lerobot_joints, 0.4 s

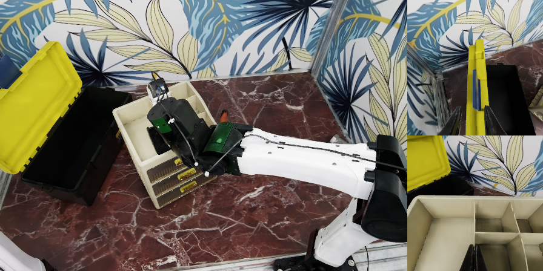R joints 59 88 74 -16 34 16, 312 35 278, 83 34 -44, 39 -92 3, 2. L joints 30 107 132 -73 41 34, 427 422 386, 76 -31 -57, -37 -93 2, 27. Camera -120 -7 774, 60 -8 -80, -13 -99 0
{"right_j1.pos": 59.0, "right_j2.pos": 88.2, "right_j3.pos": 74.2, "right_j4.pos": -16.2, "right_j5.pos": 33.5, "right_j6.pos": 15.6, "right_grip.pos": 2, "left_j1.pos": 30.0, "left_j2.pos": 106.7, "left_j3.pos": 132.1, "left_j4.pos": -72.9, "left_j5.pos": 41.0, "left_j6.pos": 34.4, "left_grip.pos": 29}

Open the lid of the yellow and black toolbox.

{"right_j1.pos": 59.3, "right_j2.pos": 88.9, "right_j3.pos": 73.9, "right_j4.pos": -18.9, "right_j5.pos": 27.4, "right_j6.pos": 15.3, "right_grip.pos": 0, "left_j1.pos": 30.0, "left_j2.pos": 106.6, "left_j3.pos": 132.1, "left_j4.pos": -72.9, "left_j5.pos": 41.0, "left_j6.pos": 34.4, "left_grip.pos": 30}
